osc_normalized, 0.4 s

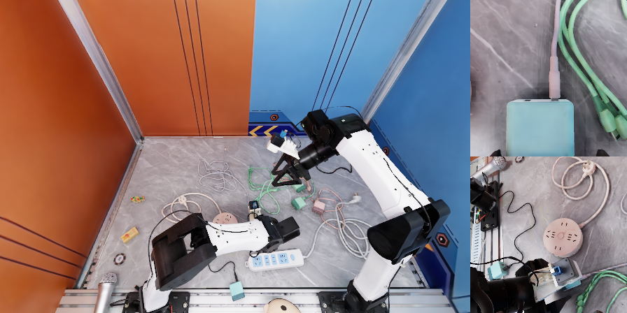R 295 -65 284, -15 75 -65, 92 -13 -37, 55. L 225 -13 26, 48 11 -87, 20 -98 -1, 61. Camera -56 58 793, 65 0 -76, 0 -100 0

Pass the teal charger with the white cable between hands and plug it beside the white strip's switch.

[0.000, 0.000, 0.000, 0.000, 0.000, 0.000, -0.16, 0.002, 0.003, -0.003, 0.000, 0.000, 0.000, -0.27]
